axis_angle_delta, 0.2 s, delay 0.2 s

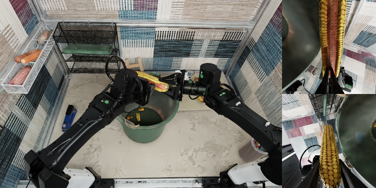R 320 -8 352, 29 94 -17, -25 -10 -96, 47. L 311 34 355, 65 -65 -39, 43 -10 90, 3. Camera -147 94 885, 62 -2 -79, -2 -100 1

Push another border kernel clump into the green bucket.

right position: 0.0 0.0 0.1; rotation: 0.28 0.64 0.72 0.3; gripper: 0.3
left position: 0.9 -0.8 -0.1; rotation: -0.51 -0.85 0.09 0.9; gripper: 1.3
